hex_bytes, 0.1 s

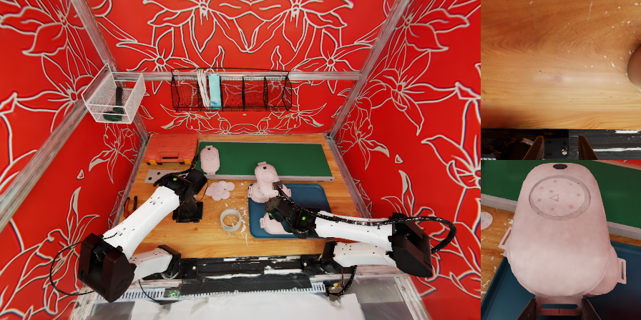R 163 744 388, -12 59 80, 98 -8 20, 37. L -171 737 294, 0 100 -1, 100 0 3, 31. Camera 856, 2 78 63, 100 -2 0

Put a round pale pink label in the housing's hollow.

82D8888477EB80580CBC0800800800800800800AB2
